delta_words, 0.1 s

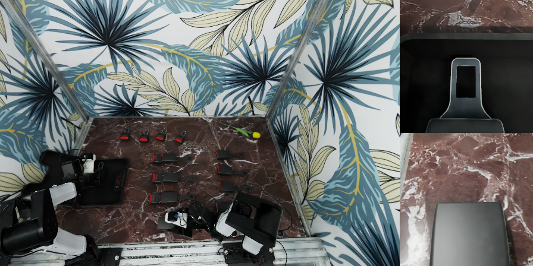R -90 873 182, -86 51 4, 5 0 100, 48. L -475 867 407, -5 76 64, 100 0 7, 53. Camera 894, 3 79 61, 100 -4 0

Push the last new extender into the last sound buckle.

R close 43 L right 2 up 3 away 1 cw 1 tipright 1 close 41
